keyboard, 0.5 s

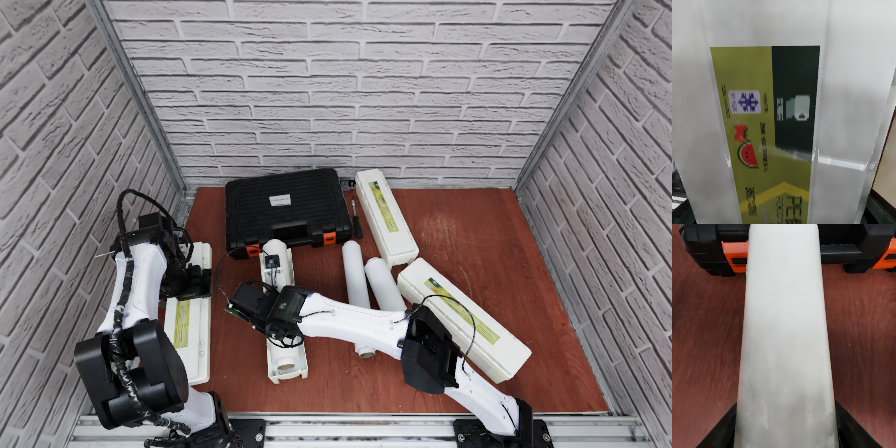R -129 781 392, -13 74 66, 98 1 19, 64. L -334 747 375, -2 100 9, 98 0 20, 87. Camera 885, 1 78 62, 100 -1 0

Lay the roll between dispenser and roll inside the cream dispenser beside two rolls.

R> d2 f7 x16 L> x11
